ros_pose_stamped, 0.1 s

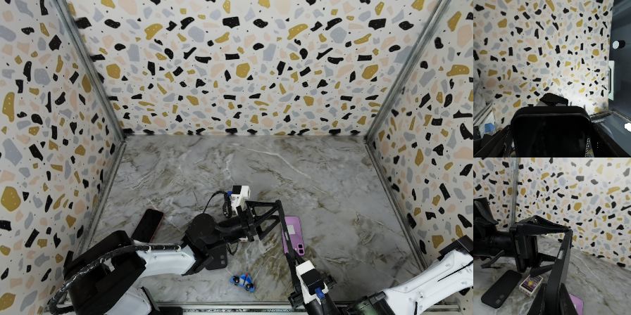R 79 -74 290, 92 39 2, 37 -90 22, 13. L 197 -47 277, 26 -94 24, -9 22 97, 74. Camera -138 62 889, 65 -1 -76, 0 -100 1
right_pose: {position: {x: 0.0790, y: -0.0745, z: 0.2902}, orientation: {x: -0.667, y: -0.215, z: -0.711, w: 0.062}}
right_gripper: {position: 0.0125}
left_pose: {position: {x: 0.1972, y: -0.0471, z: 0.2771}, orientation: {x: 0.612, y: 0.075, z: 0.116, w: 0.779}}
left_gripper: {position: 0.0737}

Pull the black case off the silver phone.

right_pose: {position: {x: 0.0617, y: -0.0582, z: 0.2900}, orientation: {x: -0.679, y: -0.196, z: -0.693, w: 0.143}}
right_gripper: {position: 0.0000}
left_pose: {position: {x: 0.1983, y: -0.0473, z: 0.2797}, orientation: {x: 0.589, y: 0.086, z: 0.130, w: 0.793}}
left_gripper: {position: 0.0598}
